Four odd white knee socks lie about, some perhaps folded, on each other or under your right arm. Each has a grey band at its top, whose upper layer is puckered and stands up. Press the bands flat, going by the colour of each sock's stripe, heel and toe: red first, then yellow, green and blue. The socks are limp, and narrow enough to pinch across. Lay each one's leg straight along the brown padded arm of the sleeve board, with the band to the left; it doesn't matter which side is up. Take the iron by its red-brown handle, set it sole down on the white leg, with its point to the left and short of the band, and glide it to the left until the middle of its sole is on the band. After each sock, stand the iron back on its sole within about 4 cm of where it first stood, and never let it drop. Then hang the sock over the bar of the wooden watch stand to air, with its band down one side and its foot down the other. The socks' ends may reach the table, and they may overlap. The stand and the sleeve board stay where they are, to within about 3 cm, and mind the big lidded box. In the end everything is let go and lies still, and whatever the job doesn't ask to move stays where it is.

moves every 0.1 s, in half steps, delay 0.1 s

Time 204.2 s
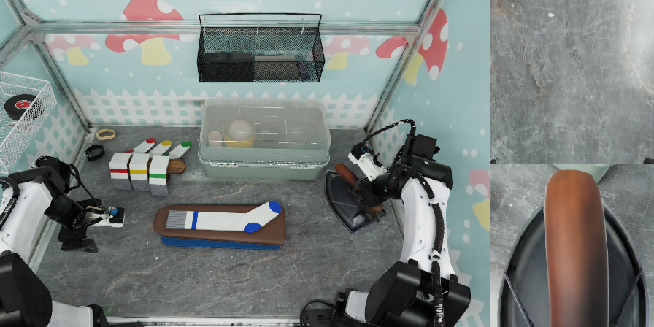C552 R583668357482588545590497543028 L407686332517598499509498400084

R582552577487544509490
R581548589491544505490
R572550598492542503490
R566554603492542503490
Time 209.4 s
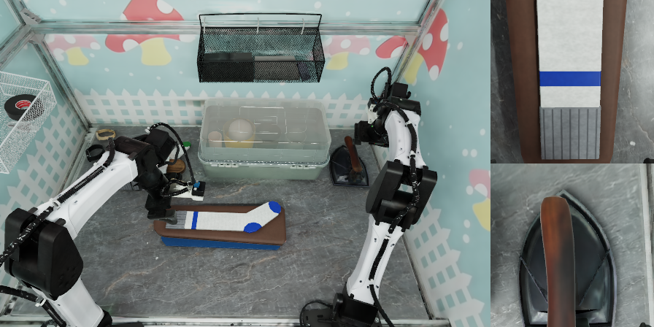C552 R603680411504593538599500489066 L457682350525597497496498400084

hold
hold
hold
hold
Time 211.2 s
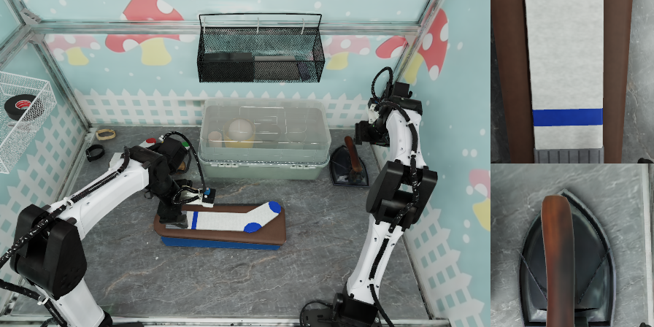C552 R603679410503593537600500490066 L465690349527596498494500400077

L521564508
L512552505
L508548501
L506542499
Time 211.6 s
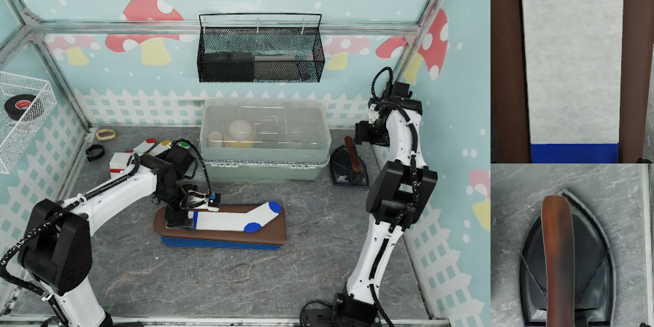C552 R603679410503593537600500490066 L467696350528596499495501400076

L504536496494498499500
L505532494494498499500
L503530492492498501500
L503528492492498501500
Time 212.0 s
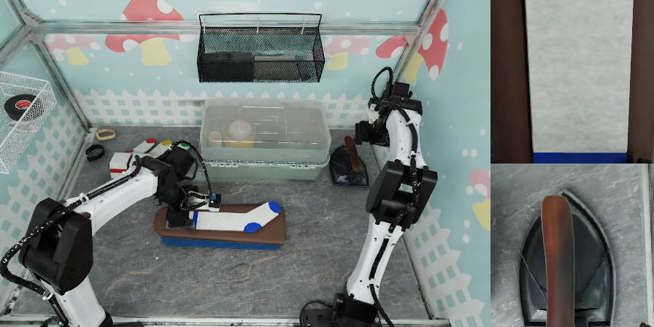C552 R603679410503593537600500490066 L468697351529596500495502400076

L503528492492498501500
L501524492494500501460
L501516492496500500460
L501512494496500502460
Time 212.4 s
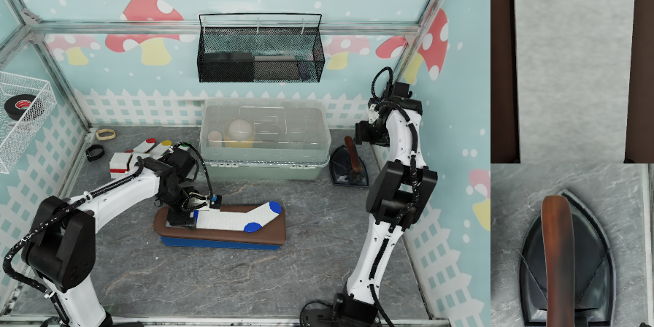C552 R603679410503593537600500490066 L468699351529596498496500400056

L501510494496500502460
L501510494496500502460
L501510494496500502460
L501486494496500500490
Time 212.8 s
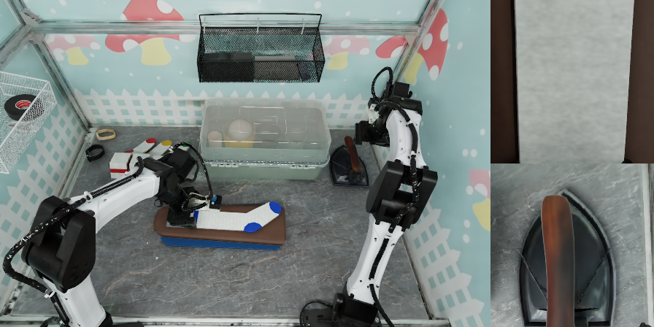C552 R603679410503593537600500490066 L468700351529596498496500400055

L501462494496500496490
L501418494495500487490
L502376498498500478490
L504364498501502474490
L496368496503502474490
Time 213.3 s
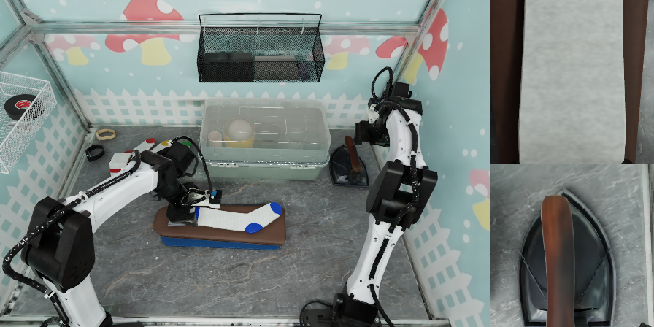C552 R603679410503593537600500490066 L469691350534594496496497400055

L493408489502502482490
L493442487499504488490
L493466489501504494490
L494470495503504494490
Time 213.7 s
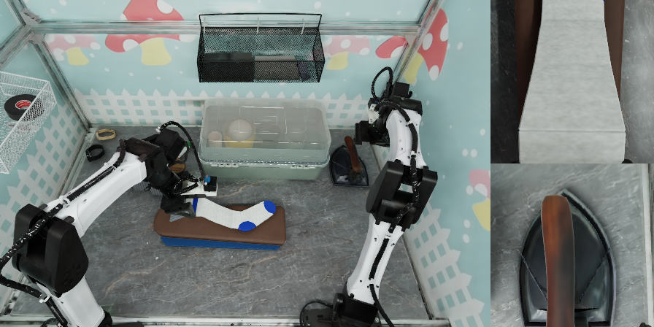C552 R603679410503593537600500490066 L470681350541591495497496400055

L494470501506502497490
L494470503506502497490
L496472504506502497490
L496478502506502497490
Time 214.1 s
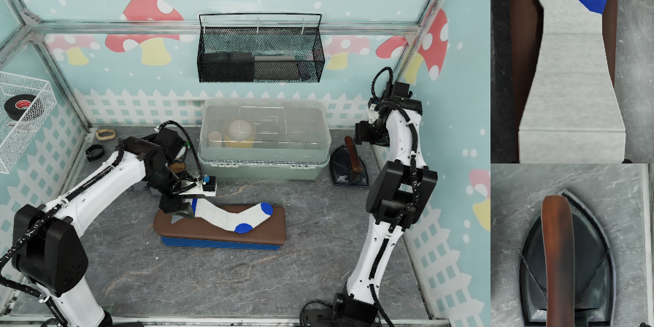C552 R603679410503593537600500490066 L469679350542591494496496400055

L498488500
L500496500
hold
L500504502
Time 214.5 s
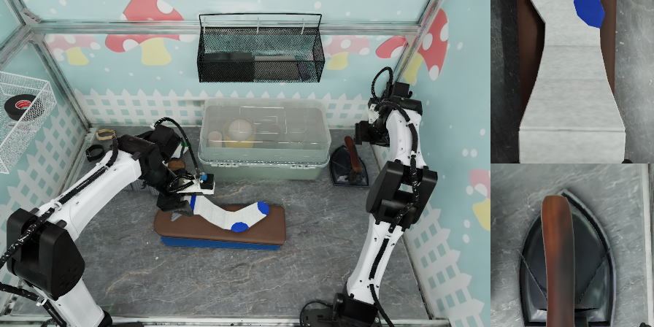C552 R603679410503593537600500490066 L469677350543590496495498400055

L500504502
L500504502
L500504500
hold
hold
L500504500
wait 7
L495484510498488496490
L488464519499476492490
L483438530501462486490
L480416536504454482490
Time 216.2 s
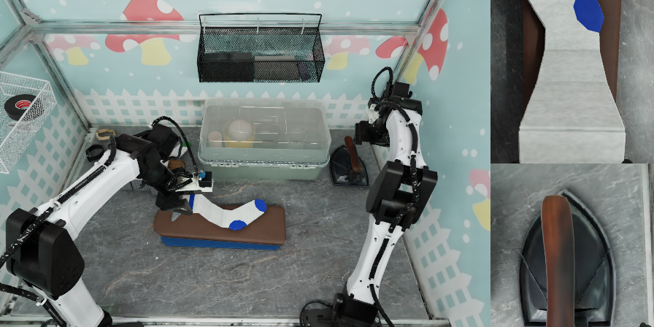C552 R603679410503593537600500490067 L467675352545589499503497400055

L482400536506450481490
L482392534506448479490
L481394532506448479490
L479398532504446478490
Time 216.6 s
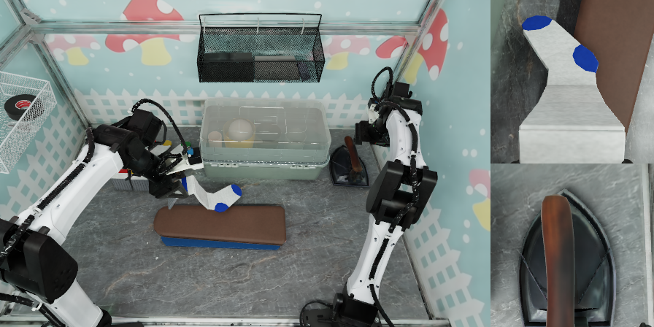C552 R603679410503593537600500490067 L464664358550586512524499403055

L479400532506446479490
L478398534508446479490
L476402540512444479490
L471404547514444481490
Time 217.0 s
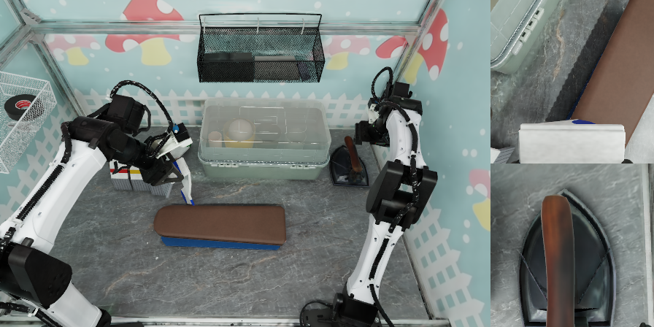C552 R603679410503593537600500490067 L460650363553580527550496414055

L464412555516442484490
L459418562520440486490
L455428568521440488490
L450432573523440490490
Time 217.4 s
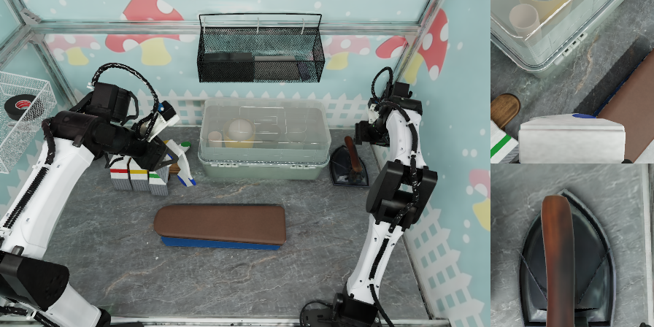C552 R603679410503593537600500490067 L456643369549577541568495427055

L445432581525438491490
L441436586527438491490
L440444590527438493490
L440452596527438493490
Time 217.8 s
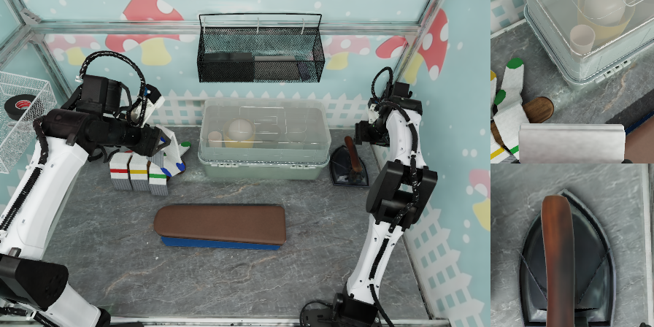C552 R603679410503593537600500490067 L449637378539572558585497447055

L451462605527444495490
L458468612527448495490
L472474614524458497490
L482474615524464497490
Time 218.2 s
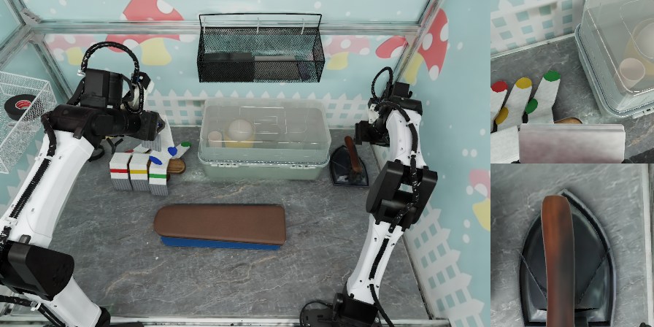C552 R603679410503593537600500490067 L443637391525568569595498468055

L492474612526470497490
L499476608526474497490
L503484603524478499490
L503488603522478498490
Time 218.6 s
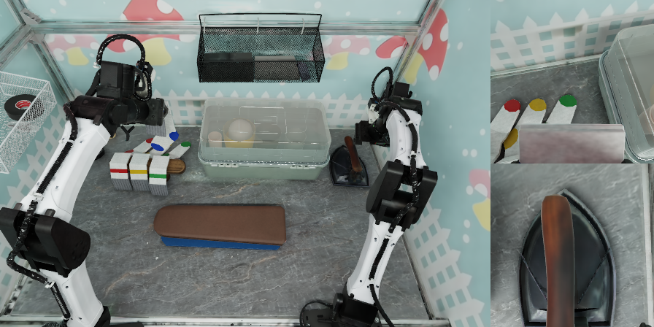C552 R603679410503593537600500490067 L442639406517564575598499479055

L507506589518480498490
L512522578514484499490
L514540556510488501490
L515546546508490501490
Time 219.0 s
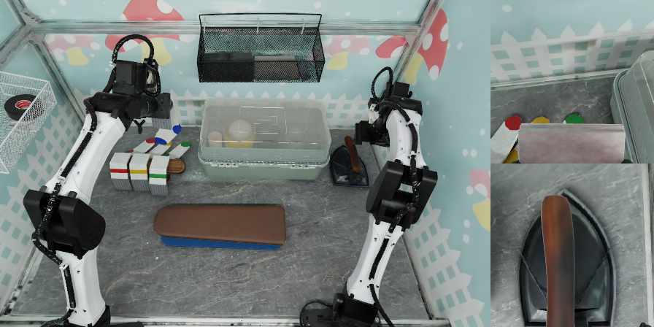C552 R603679410503593537600500490067 L442646418512563577599499485055

L514554536506492501490
L513566530502492500490
L511574513498494502490
L510574497496494502490
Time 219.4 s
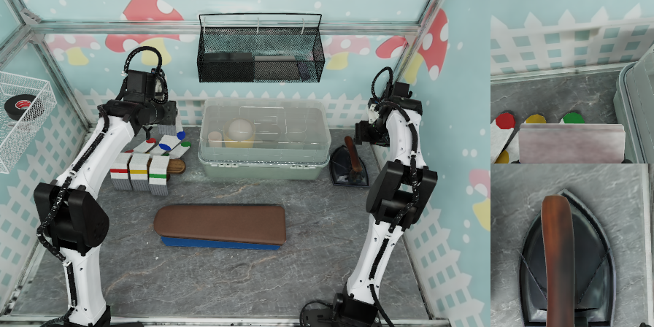C552 R603679410503593537600500490067 L444656420511566575599499487055

L509558473496494502490
L507542448496494502490
L507508436502496500490
L507478438508496499490
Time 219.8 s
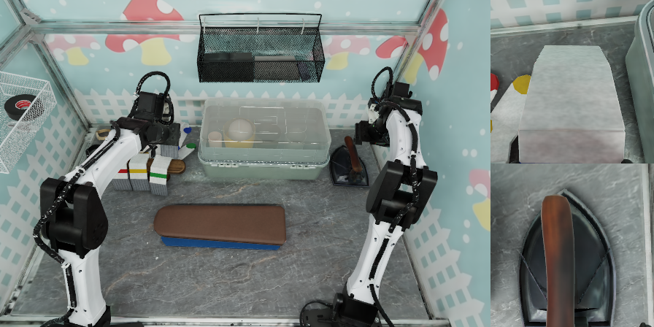C552 R603679410503593537600500490067 L444677411508576564599500487055

L504472442510494499490
L502484442508494499490
L500502440504494500490
L501510438502494502490
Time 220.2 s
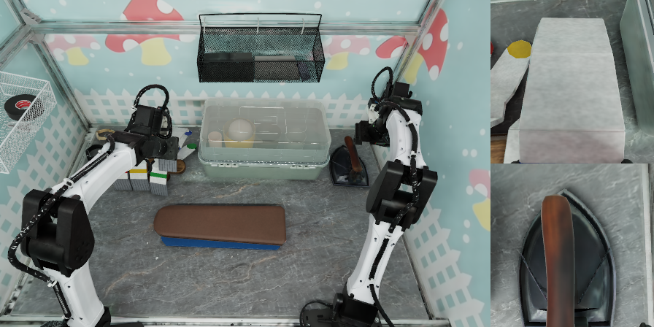C552 R603679410503593537600500490067 L444678398509578562599499487055

L501518450504494500490
L502520464508494501490
L502512484510492501490
L502508500512492501490
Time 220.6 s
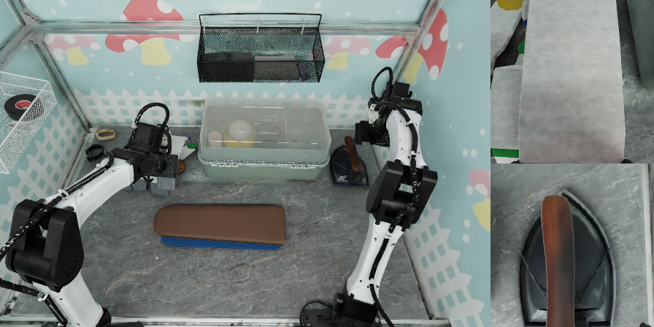C552 R603679410503593537600500490067 L443687388508582557599499488055

L503502510516492500490
L503504512516492500490
L503498512514494501490
L503490514514494501490
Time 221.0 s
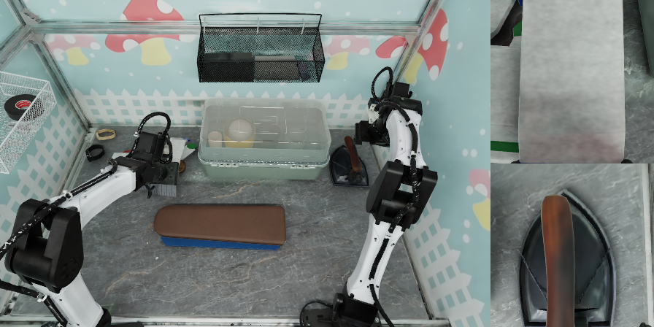C552 R603679410503593537600500490067 L443691387508582557599499489055

L502492516514494501490
L503500512512494501490
L501504510512494501490
L503504510510494503490
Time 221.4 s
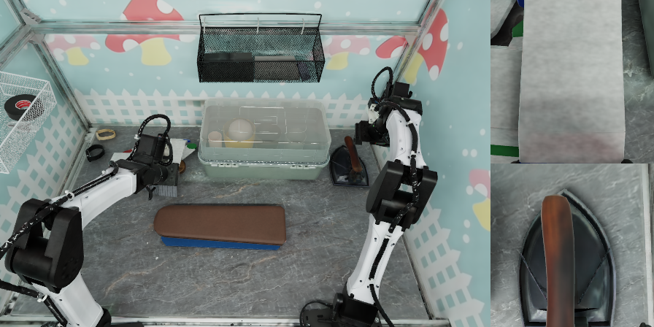C552 R603679410503593537600500490067 L443692388508581559599498489055

L503504512510494503490
L503498512510494503514
L501498512510494503514
L501498510508494503513
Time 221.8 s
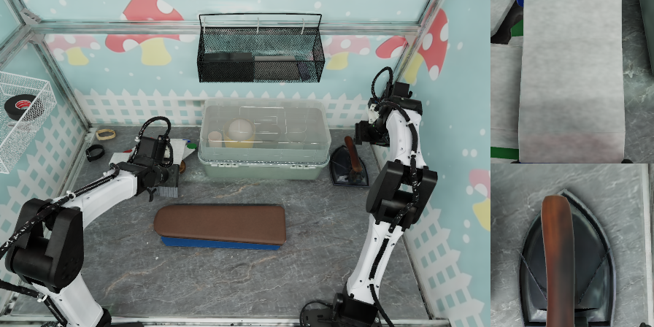C552 R603679410503593537600500490067 L443693388508580560599498490067

L501498510508494503500
L501498508506494503500
L501500508506494503500
L499500506504496502500
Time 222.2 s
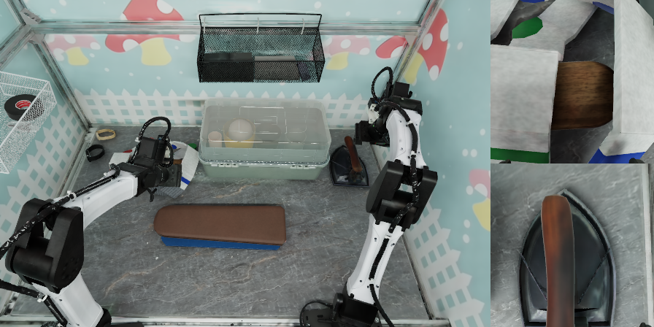C552 R603679410503593537600500490067 L443693389507579561600498491067

L498502504
L498502502
L498504500
hold
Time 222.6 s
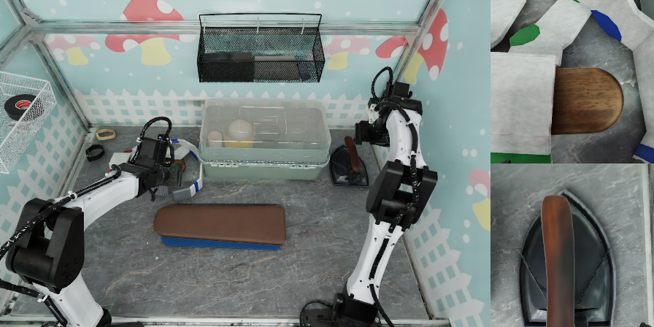C552 R603679410503593537600500490067 L443693389505578563600499492067

hold
hold
hold
hold
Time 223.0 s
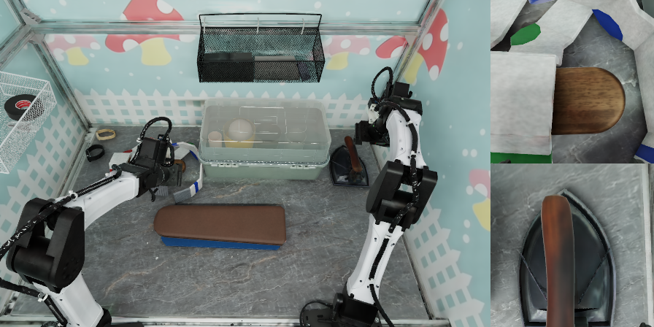C552 R603679410503593537600500490067 L443693389505578563600499492067

hold
hold
hold
hold
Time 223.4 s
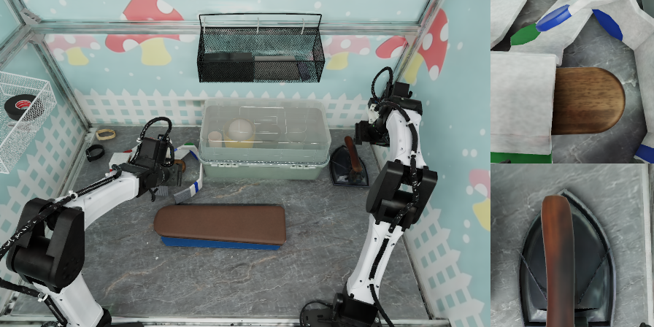C552 R603679410503593537600500490067 L443693389505578563600499492067

hold
hold
hold
hold
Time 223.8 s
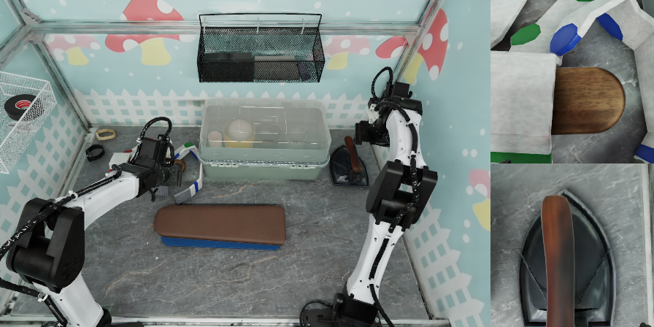C552 R603679410503593537600500490067 L443693389505578563600499492067

hold
hold
hold
hold
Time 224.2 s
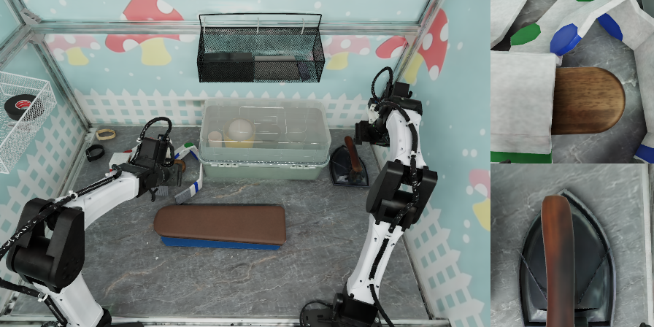C552 R603679410503593537600500490067 L443693389505578562600499492067

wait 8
L503494488500508502500
L506486477498516502500
L508476461496528502500
L511456451496540502500
L511454455500546500494
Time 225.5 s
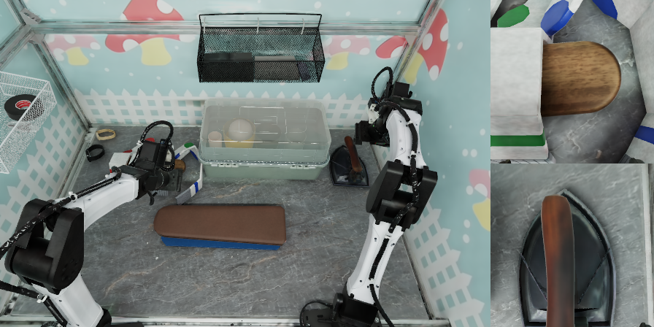C552 R603679410503593537600500490067 L444695385509581558599500485067

L510466461500550500494
L504488464496550502490
L504500464494552503494
L506498464496554504491
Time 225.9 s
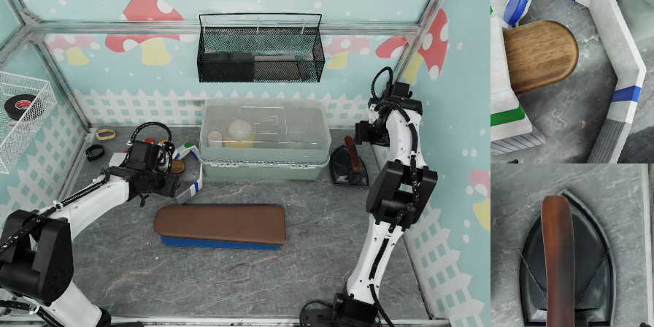C552 R603679410503593537600500490067 L446692379521583552593499463058

L508496467498554502494
L507492475500540500500
L506490479502536500494
L504490480502534500494
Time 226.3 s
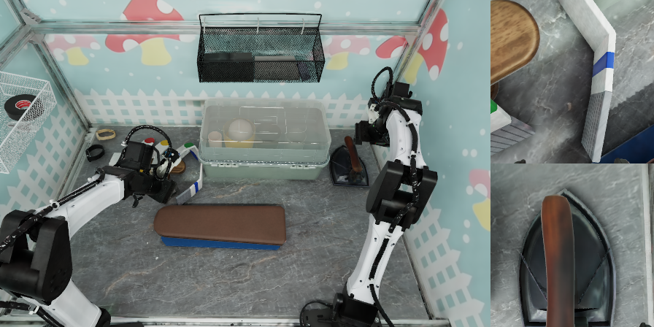C552 R603679410503593537600500490067 L447694375531585543583498444049

L502492480500534500500
L500492484500526500500
L501490488502522500500
L503490492502520500500
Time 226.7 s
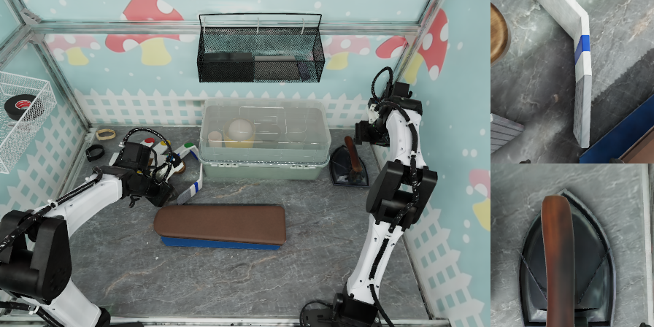C552 R603679410503593537600500490067 L447695372536586537574498433045

L503490494502520500495
L501490494502522500495
L500488498502516498500
L500486504502510496500
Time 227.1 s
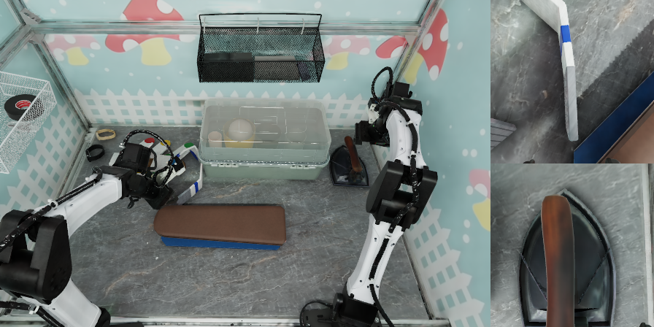C552 R603679410503593537600500490067 L448696369537587533568498427040

L499482508504506496500
L499482510504504496500
L499482510504502496500
L499482510
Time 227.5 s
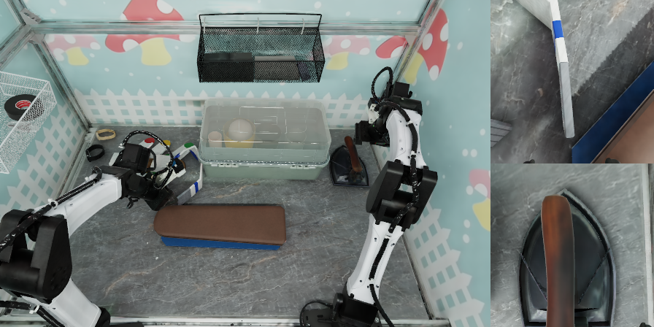C552 R603679410503593537600500490067 L448696369538587531566498425040

L501482510
L501486508
L502492504
hold
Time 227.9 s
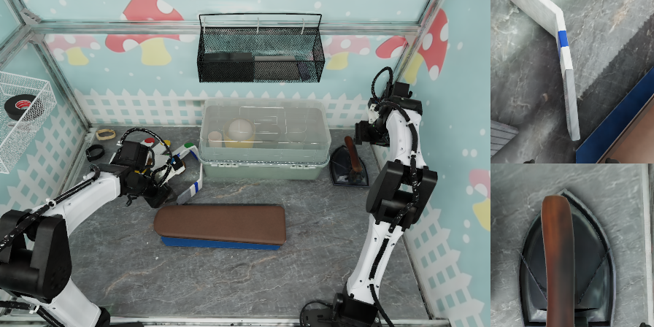C552 R603679410503593537600500490067 L448694370540586533566498425040

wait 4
L507512507
L513524511500496500500
L520536518500494500500
L524546523500492500500
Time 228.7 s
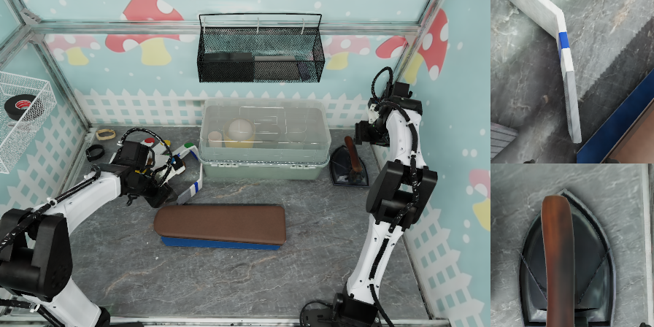C552 R603679410503593537600500490067 L448695371540586533566498425040

L526548521500490500494
L526550521502488502494
L524550519502486502494
L524554519500486502500
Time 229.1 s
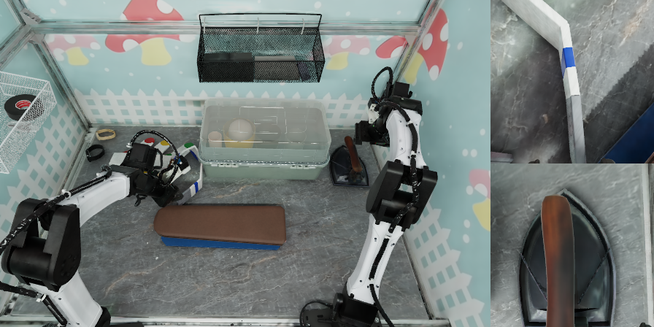C552 R603679410503593537600500490067 L452701375540585534568498427034

L522558516500486502500
L520558516500486502500
L515542510500490502500
L508528505500492502500
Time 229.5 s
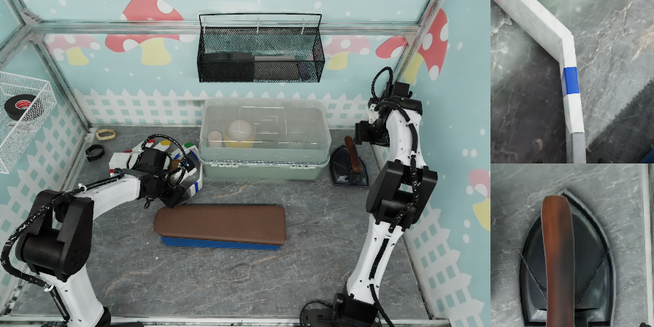C552 R603679410503593537600500490067 L455708378538585536571498430032

L504520498500494502468
L503518494498494504468
L503518492498496504488
L501522488496496504495
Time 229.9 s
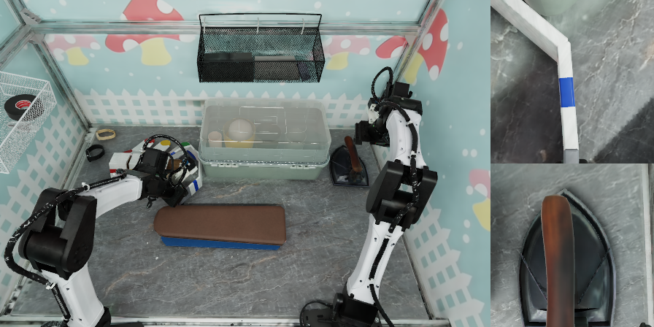C552 R603679410503593537600500490067 L456708379538585538572499431006

L501520488496496504495
L499520490494496503495
L496508481490498503495
L493498475488498503495
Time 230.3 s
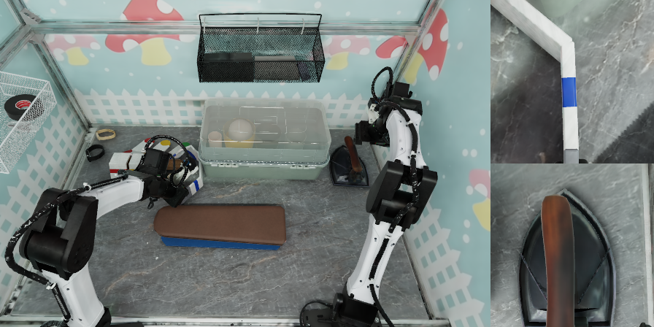C552 R603679410503593537600500490067 L456708379537584539573500432006

L491486467481498504495
L490474465479496504495
L488458461473494505495
L490448461471492505495
